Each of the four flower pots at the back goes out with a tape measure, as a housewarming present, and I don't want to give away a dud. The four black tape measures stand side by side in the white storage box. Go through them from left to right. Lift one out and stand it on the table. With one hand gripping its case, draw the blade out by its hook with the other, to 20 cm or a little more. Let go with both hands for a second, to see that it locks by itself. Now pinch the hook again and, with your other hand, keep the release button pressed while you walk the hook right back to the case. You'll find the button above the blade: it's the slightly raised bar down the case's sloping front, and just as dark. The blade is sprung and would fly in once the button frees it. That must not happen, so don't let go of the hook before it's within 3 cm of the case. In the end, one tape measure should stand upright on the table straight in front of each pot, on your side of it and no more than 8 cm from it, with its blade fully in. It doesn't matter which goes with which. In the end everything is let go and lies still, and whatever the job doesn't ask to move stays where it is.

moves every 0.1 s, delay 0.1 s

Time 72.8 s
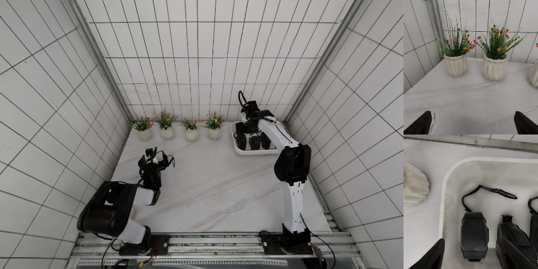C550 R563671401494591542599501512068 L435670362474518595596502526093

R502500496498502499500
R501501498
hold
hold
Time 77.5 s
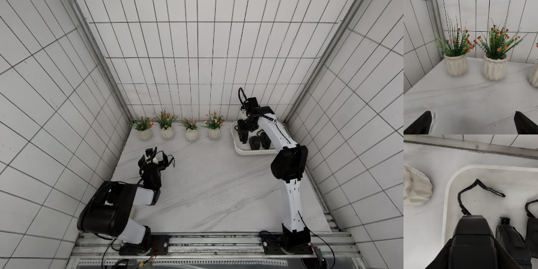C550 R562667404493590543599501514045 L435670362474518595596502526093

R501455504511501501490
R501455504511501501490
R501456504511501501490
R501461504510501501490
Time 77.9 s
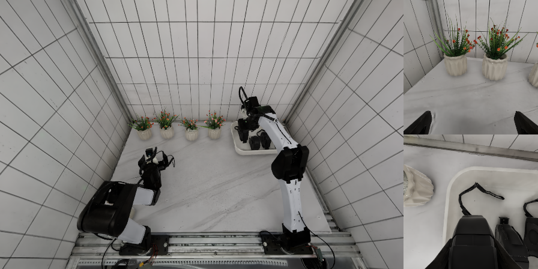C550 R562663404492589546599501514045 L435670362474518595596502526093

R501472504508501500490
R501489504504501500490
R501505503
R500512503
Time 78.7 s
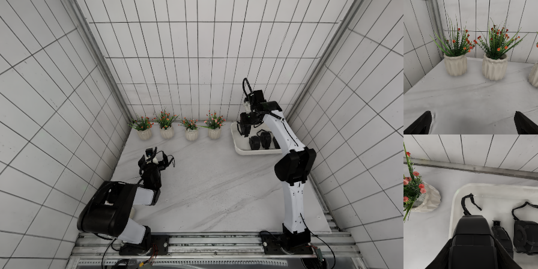C550 R563652405492584554599501513045 L435670362474518595596502526093

R500513501
R500512500
R500510500
R500506500
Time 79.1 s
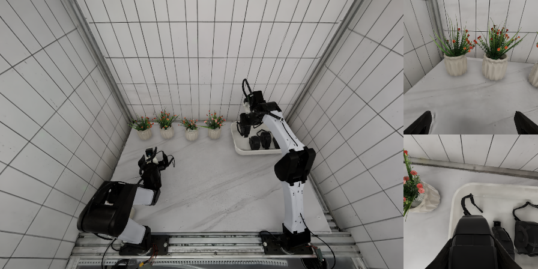C550 R563654405492585553599501513045 L435670362474518595596502526093

R500503500
hold
hold
hold
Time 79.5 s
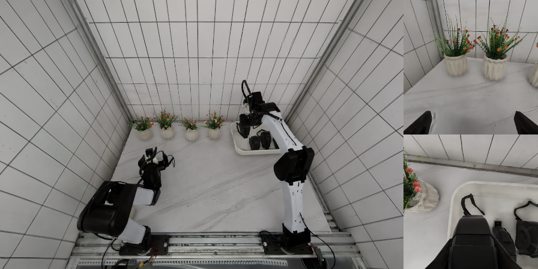C550 R563655406493585552599501513045 L435670362474518595596502526093

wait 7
R498496491 L523504495497512501492
R497495483 L546508490495524502492
R497493465499507501490 L566511485493534503489
R495480452501514502490 L576510484493539504492
R491465443504523503490 L578510484492541504488
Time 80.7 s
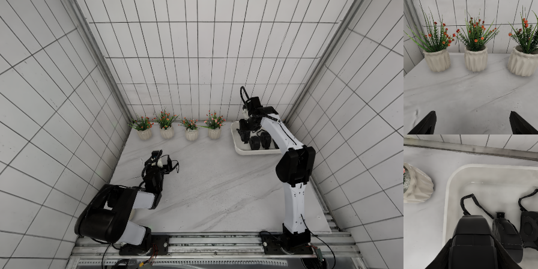C550 R563664396497590543600500509045 L450673359498524597600505501079

R490459440506530504490 L578513482491542504492
R493465439506534504490 L578514480491542504489
R499477437502537503490 L579511481492543504492
R504492441498539502490 L580507482493543503489
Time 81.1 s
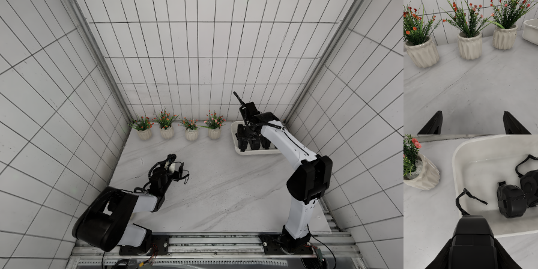C550 R556654377504588547599504484045 L472678353535534587592506461064

R506501445496539501490 L580508482493543503492
R505511452495541500490 L579513479492543503489
R504517456495542499490 L578514477491543504492
R501525465494545499490 L574515477492541503489
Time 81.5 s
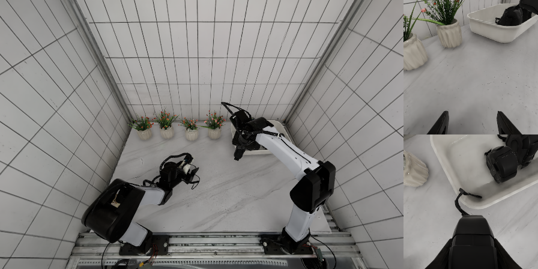C550 R551656363516591539585508447045 L499682349568543560565503424048

R499536473493546498490 L570514478492539503493
R498545480491546497490 L556522484494528502500
R498545483491544496490 L544528491496519501500
R501538483493537496490 L526522494498511500500
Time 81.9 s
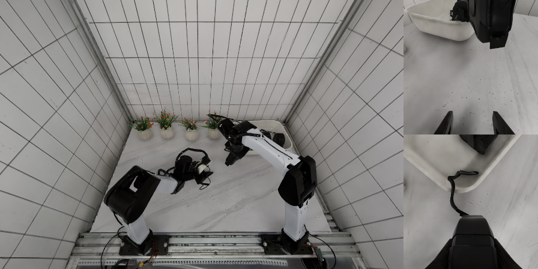C550 R546669361525593525560505420045 L515689346579548538544498410043

R504532482494529496490 L514508498500506499500
R508530481494519496490 L509490502504504497500
R511530482494511495490 L509485504505503496500
R512525483494506494490 L509485504505503496500
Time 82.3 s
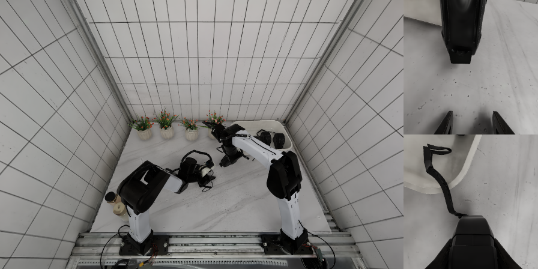C550 R544677360528594519540507409045 L516695345579551534542495409043

R512518483493503493490 L509485504505503496500
R511510485494502493490 L508487503504503497500
R511506485494501493490 L505491501503502498500
R512506483493501493490 L503495499
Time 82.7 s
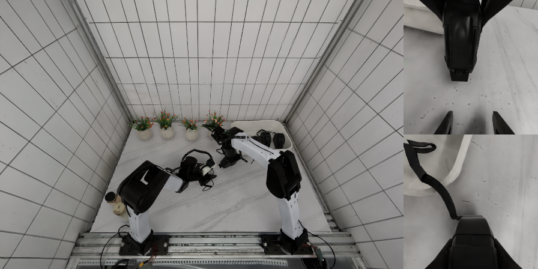C550 R543680360527594519538508408045 L518692346581548534540498408043

R513506483492501493490 L501498499
R514506483492500493490
R513505485493500493490
R510503489495500494490
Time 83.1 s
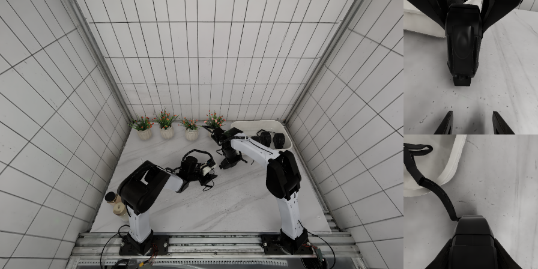C550 R545682358530594515538503408045 L519691345581547534539498408043

R507500493497500496490
R504504498
R503510500
R502514501
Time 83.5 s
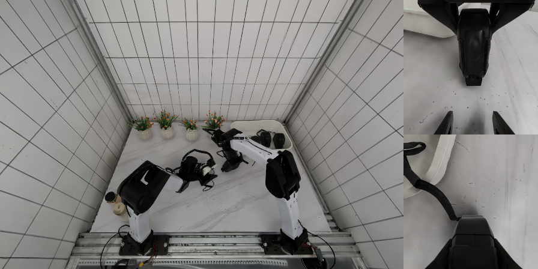C550 R547683355534593512538498407045 L519691346581547534539498408043

R499516502
R497511505
R497507506503500501490
R497507506503500502490
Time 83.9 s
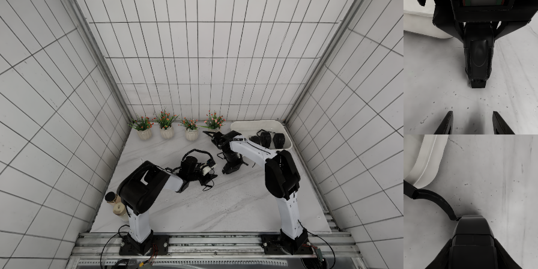C550 R547685355535593511538496408045 L519691346581547534539498408043

R497507506503500502490
R497507506503500502490
R497507506503500502490
R497506506
R497506505
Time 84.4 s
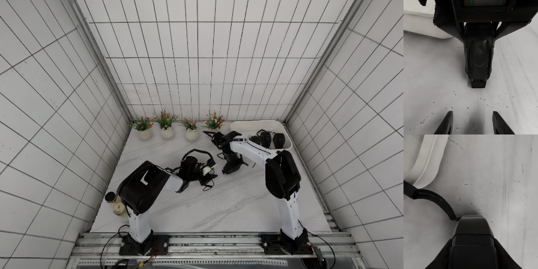C550 R548685354535593511538497408045 L519691346581547534539498408043

R497506505
R497506505
R497506505
R497506505
R497506505
R497506505
R497506505
R497506505
R497506505
R497505505 L509505502
R497504505 L519509503
R497504505 L527513504
R497504505 L531518507
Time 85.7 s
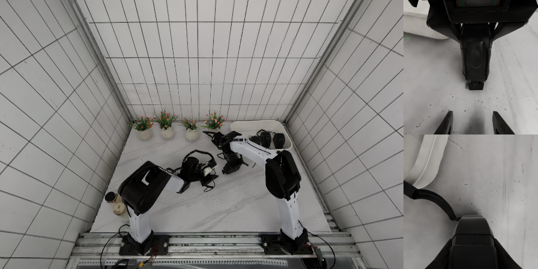C550 R548685354535593511538497408045 L523692345582547533538499407043

R497504505 L526516510
R497504505 L521512512
R497504505 L516508512
R497504505 L513507510
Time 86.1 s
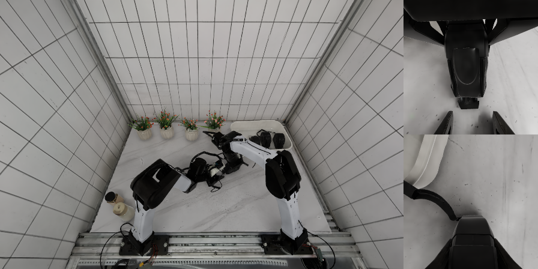C550 R548685354535593511538497408045 L530694347582547534538500408043

R497503504 L508508507
R497504504 L505509504
R497504504 L504509503
R497504505 L504509503
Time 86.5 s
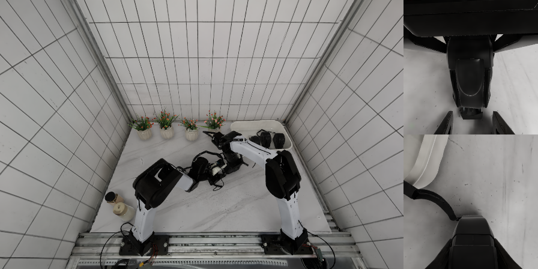C550 R548685354535593511538497408045 L531694348582547534539500408043

R497504505 L504509503498500500468
R497504504 L504509503498500500468
R497503505 L503507502498500500484
R497503504 L500507500498500501488
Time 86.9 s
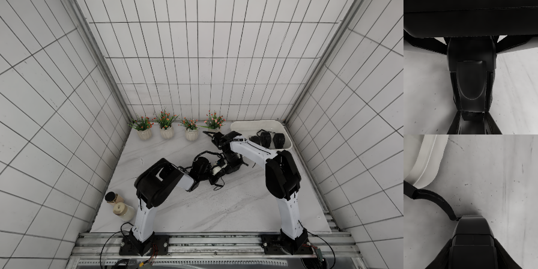C550 R548685354535593512538497408045 L532695348582546534539500408023

R497504504 L499507500498500501488
R497504504 L499507500498500501488
R497504504 L493507497
R497503504 L486506495
R497504504 L470507487
R497504504 L455507478
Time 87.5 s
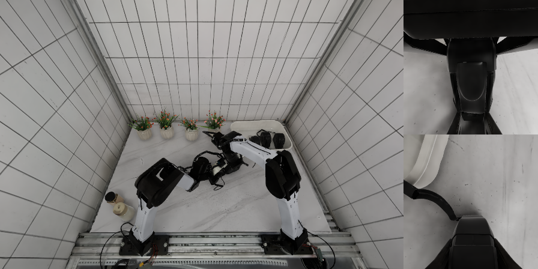C550 R547685355535593512539497408045 L531695348582545535539500408023

R497504504 L442507472497501502490
R496504504 L438506471497501503490
R496504503 L438505471497501503490
R496504503 L438505471497501502490
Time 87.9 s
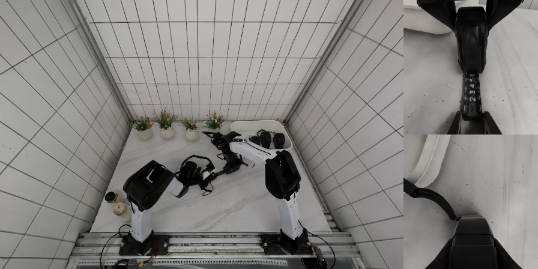C550 R547685355536593513539498408045 L514695341582545535539500408023

R496504504 L438504471497501502490
R496504503 L439504472498501502490
R496504503 L440503472
R496504504 L441503472
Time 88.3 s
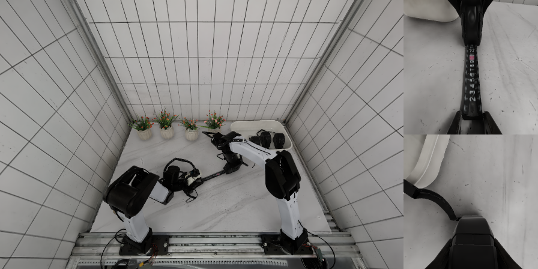C550 R547685354536593512538498408045 L496695333582545534539499408023

R496504504 L451503476
R496504504 L461503479
R496503503 L476502485
R496503504 L485503489
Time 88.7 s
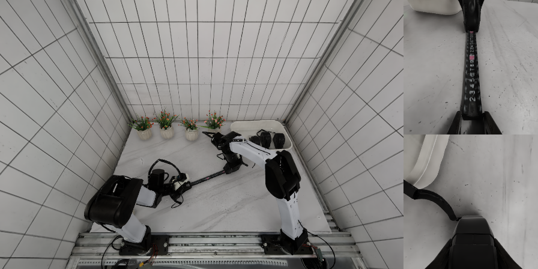C550 R547685354536593512538498407045 L484695329582545534538499408023

R496503504 L492502492
R496503504 L494502493
R496503504 L494503493
R496503504 L494502493
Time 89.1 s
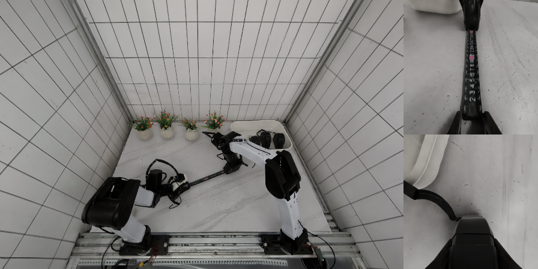C550 R548685354536593512538498407045 L483695328582546533538499408023

R496503504 L495503493
R496503503 L497503494
R496503503 L498503496
R496503503 L499503497
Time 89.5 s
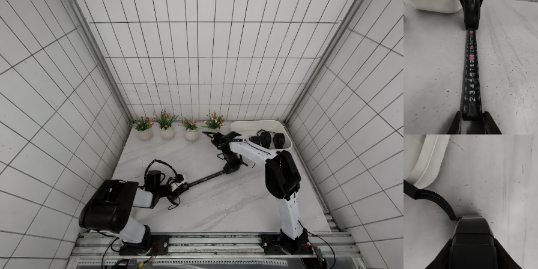C550 R548686355536593512538498408045 L482695327582546534539499408023

R496503503 L500503497
R496503503 L500503497
R496503503 L500503497
R496503503 L500503497
R496503503 L500503498
R496503503 L500503498
R496503503 L500503498
R496503503 L500503498
R496503503 L500503498
R496503503 L500502498
R496503503 L500502498
R496503503 L500502498
R496503503 L500502498
R496503503 L500502499
R496503503 L500502499
R496503503 L500502499
R496503503 L500502499
R496503503 L500502499
R496503503 L500502499
R496503503
R496503503500500502526 L500501499499501500536
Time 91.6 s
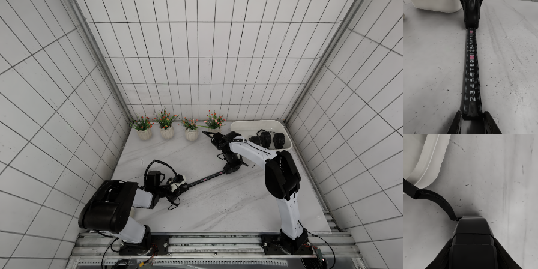C550 R547685355536593513539498408045 L481695327582546534539498408023

R496503503500500502526 L500501499499501500536
R497502501499500502517 L501499502499499499522
R501498495 L499499505498497499500
R502495494 L499499505498497499500
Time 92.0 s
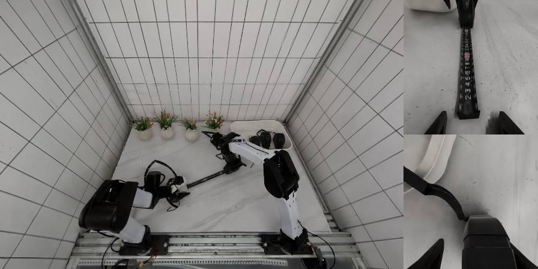C550 R546688357534593515539501408070 L482696325583546531536500407057

R502495495 L499499505498497499500
R498485494498500500513 L499499505498497499500
R496475493498500499513 L499499505498497499500
R496473493498499499518 L499499505498497499500
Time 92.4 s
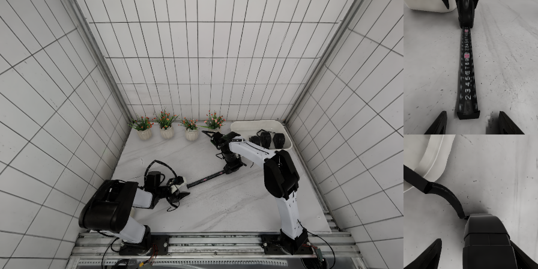C550 R545685358532594515539502408082 L482695325583546531535500407057

R500476491497498498511 L499499505498497499500
R502484488496493498506 L499499505497497499500
R502485487495488499500 L499499505497497499500
R502484489495480501500 L499499505497497499500
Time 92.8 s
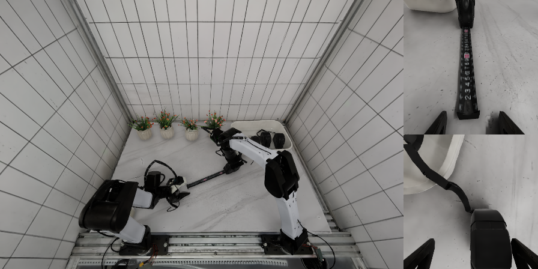C550 R544682358531594515541501409093 L482695325583546531535500406057

R503482489495474502500 L499499505497497499500
R503479492495466505500 L499499505498497499500
R501478495495459506500 L499499505498497499500
R502481497495455507500 L499498505498497499500
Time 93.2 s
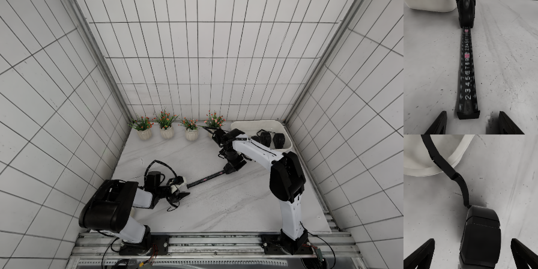C550 R544679355523596516565497424093 L482696325583546531536499407057

R502483498495453508500 L499498505498497499500
R500486497495455507500 L499499505498497500500
R498486497496457507500 L499499505499497500500
R497487496496459507500 L499498505499497500500
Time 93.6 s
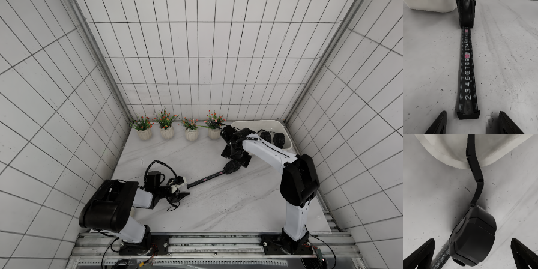C550 R546677355510598516590498456093 L482696325583546531536499407057

R498487495496460507500 L499499504
R499486495497462507500 L499499504
R499486494497463507500 L499499504
R498487493497462508500 L500499503
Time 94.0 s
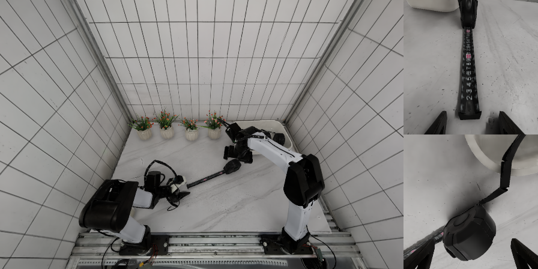C550 R547676356498599512599503489093 L482695326583546532538497407057

R498488493497461508500 L500499502
R497488493496461508500
R496489493496461508500
R495490494497471507500
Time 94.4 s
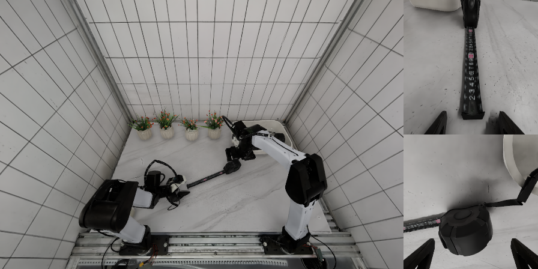C550 R548675356489599506597509522093 L481695327582547533539498408057

R495495493497481504500
R496499492497489502500
R496499493498493502500
R496497495498495502500
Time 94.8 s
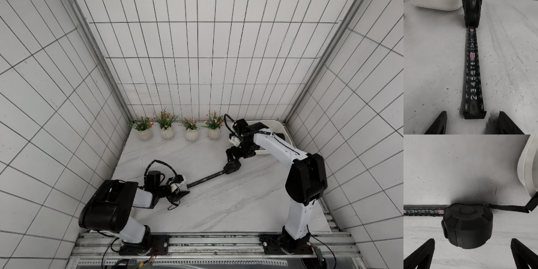C550 R547674355485599504593512536093 L481695327582547534539498408057

R497497495498497502500
R497498496
R498498498
R499499499
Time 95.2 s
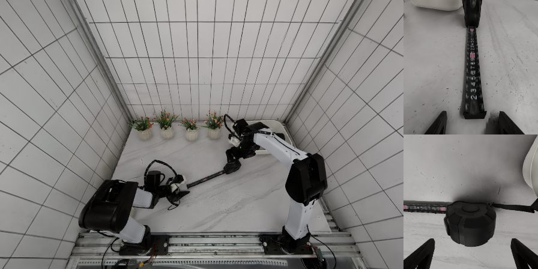C550 R547674354484599502592514538093 L481695327582547534539498408057

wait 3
L503499500
L504499500
L504499501
L504499501
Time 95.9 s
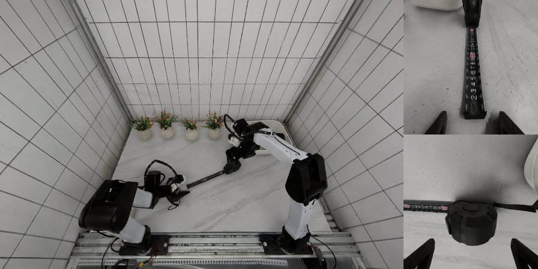C550 R546674354484599502591515538093 L481696327581547534539499408057

R499503499 L503499500
R498507497 L503499500
R497511496 L503499500
R498516495 L503499500
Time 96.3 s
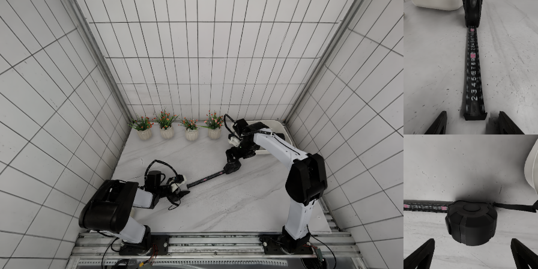C550 R547675354484599501591515538093 L481696327581547535540499408057

R496518497 L502500500499501499460
R496519499 L502499500500501499460
R496516501 L502500499500502498473
R497514501 L502500498500502499488
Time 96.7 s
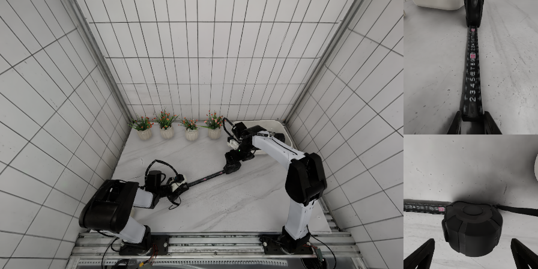C550 R546679353484599501591515538093 L482696328581548535540499408023

R498510501 L502499498500502499488
R498509499 L501499498500501499488
R499508498 L501500498
R499507498 L501500498
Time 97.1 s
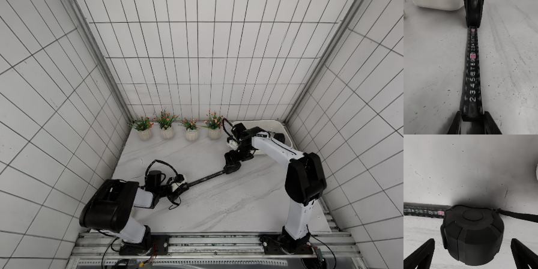C550 R545680354483599502591515539093 L482696328581547535540499408023

R500507497 L501500498
R500507497 L501500498
R500506498 L501499498
R500503499 L501500498
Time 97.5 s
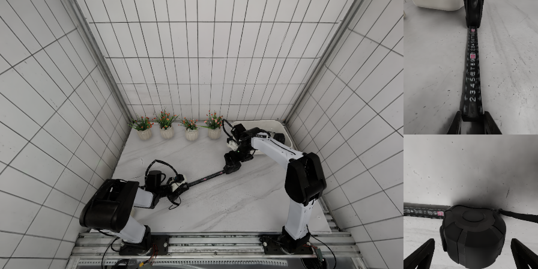C550 R545681353484599501591515538093 L482696328581547535540499408023

L501500498
L501500498
L501500498
L501500498
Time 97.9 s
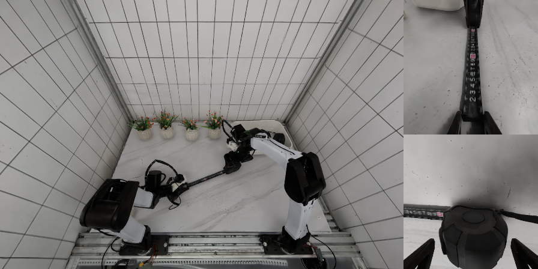C550 R545682353484599501592515537093 L482696328581547535540499408023

L501500498
R501500500501500499475 L501500498
R501500500501500499475
R501499500501500499487
R500499500500500500492
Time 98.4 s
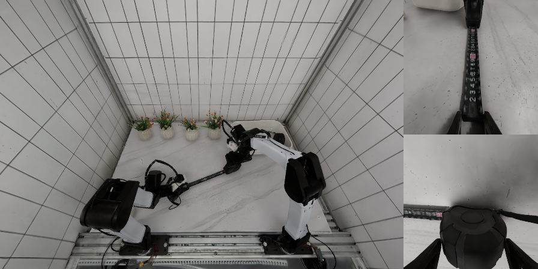C550 R545682353484599501592514537077 L482696328581547535540499408023

R500499500500500500492
R500499500500500500492
L507500501
L513500503
L528500510
L540500515
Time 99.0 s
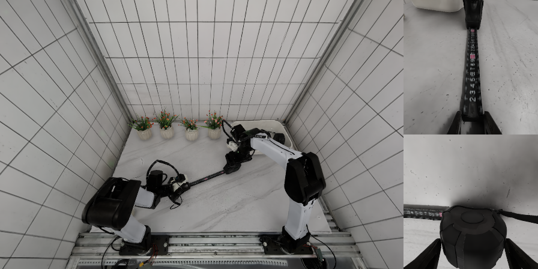C550 R545682353484599501592514537077 L485696329581546535540499408023

L548499519
L549500520
L548500520
L548500520
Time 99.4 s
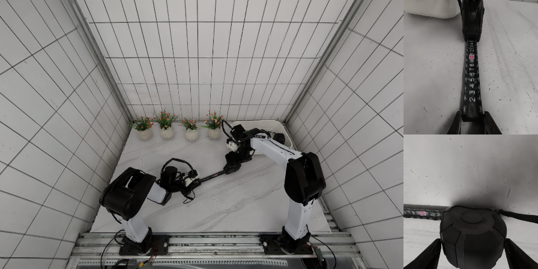C550 R545682353485599501592514538077 L501696335582546534539499408023

L548500520
L549500520
L548501520
L547501519
